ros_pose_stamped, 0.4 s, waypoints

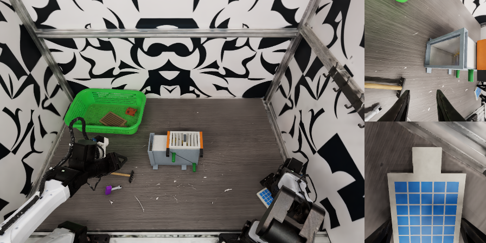R 180 -460 16, 11 -22 -97, -87 -50 1, 83. L 274 176 136, 55 -48 -69, 7 -79 61, 34. Camera -108 -57 884, 62 -1 -79, -1 -100 1
right_pose: {position: {x: 0.1799, y: -0.4598, z: 0.0164}, orientation: {x: 0.859, y: -0.497, z: 0.105, w: 0.067}}
right_gripper: {position: 0.0834}
left_pose: {position: {x: 0.2736, y: 0.1762, z: 0.1355}, orientation: {x: 0.910, y: 0.125, z: 0.260, w: 0.297}}
left_gripper: {position: 0.0341}

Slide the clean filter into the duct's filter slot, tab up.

right_pose: {position: {x: 0.2110, y: -0.4345, z: 0.0588}, orientation: {x: 0.887, y: -0.437, z: 0.138, w: 0.046}}
right_gripper: {position: 0.0424}
left_pose: {position: {x: 0.2734, y: 0.1759, z: 0.1355}, orientation: {x: 0.910, y: 0.125, z: 0.260, w: 0.297}}
left_gripper: {position: 0.0342}
